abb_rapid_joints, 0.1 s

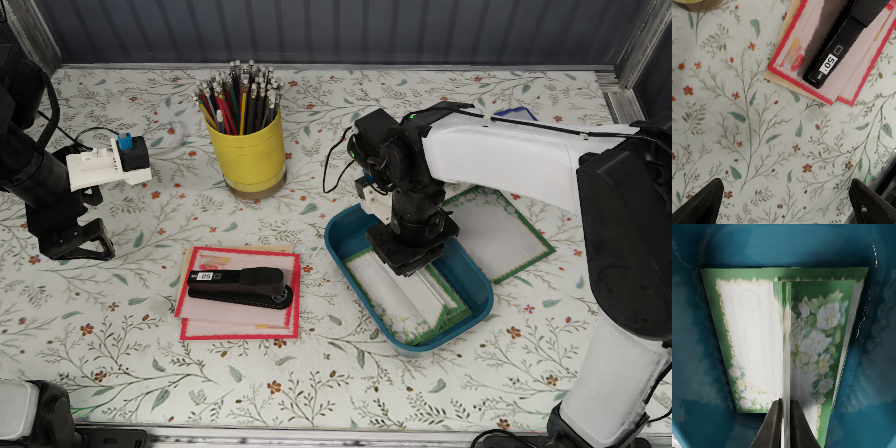R joints 36 101 70 -60 1 5, 245 -123 70, -3 -2 -100, 53 -85 0, 5. L joints 3 80 68 -72 14 68, 251 278 159, 10 -23 -97, -91 -42 0, 88. Camera -129 -41 704, 57 3 -82, 2 -100 -2
T_ROB_R: MoveAbsJ [35.9,101.5,70.0,-59.9,0.8,4.8], vmax, fine, tool0;
T_ROB_R: g_MoveTo 5.5;
T_ROB_L: MoveAbsJ [2.8,79.8,67.6,-72.2,13.6,67.5], vmax, fine, tool0;
T_ROB_L: g_MoveTo 88.0;

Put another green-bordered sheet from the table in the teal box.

T_ROB_R: MoveAbsJ [35.7,102.9,68.9,-56.4,0.8,4.8], vmax, fine, tool0;
T_ROB_R: g_MoveTo 0.0;
T_ROB_L: g_MoveTo 89.2;
